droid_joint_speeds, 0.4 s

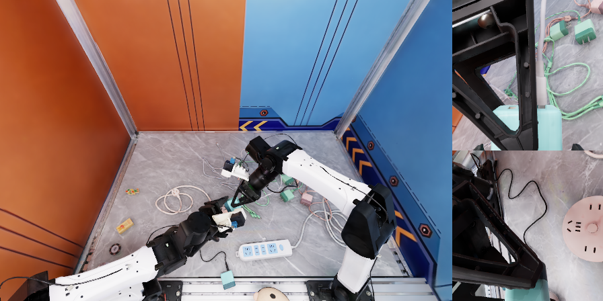R joints 37 109 97 -69 -48 -22, 234 29 191, -36 66 -66, 76 -21 -62, 25. L joints -56 56 25 11 -16 37, 222 51 179, 73 -60 -33, -63 -42 -65, 59. Camera -56 58 793, 65 0 -76, 0 -100 0

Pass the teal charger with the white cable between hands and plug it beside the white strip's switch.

[0.01, 0.00, -0.01, 0.00, 0.01, 0.00, 1.00, -0.04, -0.14, -0.01, -0.13, -0.03, -0.01, 0.36]
